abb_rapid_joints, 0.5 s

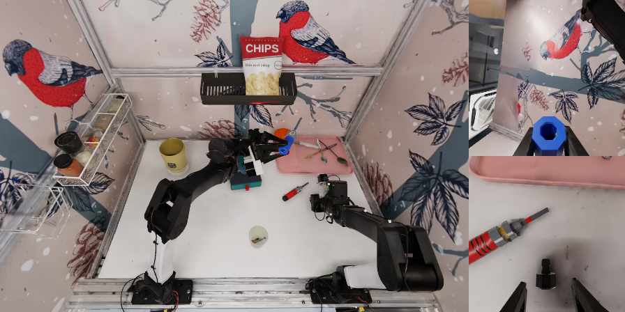R joints 0 79 30 0 -2 -3, 337 -301 47, 65 3 -76, 7 -100 1, 43. L joints -35 114 90 74 67 38, 300 -88 419, -30 -91 31, -19 -26 -95, 26. Camera -131 57 885, 65 0 -76, 0 -100 0
T_ROB_R: MoveAbsJ [0.3,79.3,30.1,0.3,-2.4,-3.1], vmax, fine, tool0;
T_ROB_R: g_MoveTo 43.5;
T_ROB_L: MoveAbsJ [-34.6,114.1,90.3,73.6,66.5,38.1], vmax, fine, tool0;
T_ROB_L: g_MoveTo 25.9;

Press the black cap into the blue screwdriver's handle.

T_ROB_R: MoveAbsJ [1.4,84.0,27.9,6.9,-1.4,-2.4], vmax, fine, tool0;
T_ROB_R: g_MoveTo 43.8;
T_ROB_L: g_MoveTo 0.0;
